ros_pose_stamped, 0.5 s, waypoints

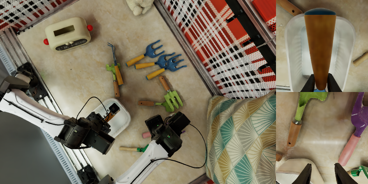R 410 -188 89, -8 20 -98, -11 -98 -19, 38. L 231 -68 132, 16 -4 -99, 22 -97 8, 18. Camera 401 -72 892, 3 5 -100, 85 -52 0
right_pose: {position: {x: 0.4100, y: -0.1876, z: 0.0889}, orientation: {x: -0.993, y: 0.050, z: 0.046, w: 0.098}}
right_gripper: {position: 0.0377}
left_pose: {position: {x: 0.2308, y: -0.0681, z: 0.1316}, orientation: {x: 0.990, y: 0.112, z: 0.079, w: 0.029}}
left_gripper: {position: 0.0181}

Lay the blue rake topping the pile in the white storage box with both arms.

right_pose: {position: {x: 0.4071, y: -0.2257, z: 0.0895}, orientation: {x: -0.994, y: 0.103, z: 0.005, w: 0.029}}
right_gripper: {position: 0.0383}
left_pose: {position: {x: 0.2313, y: -0.0590, z: 0.1180}, orientation: {x: 0.990, y: 0.120, z: 0.078, w: -0.005}}
left_gripper: {position: 0.0000}
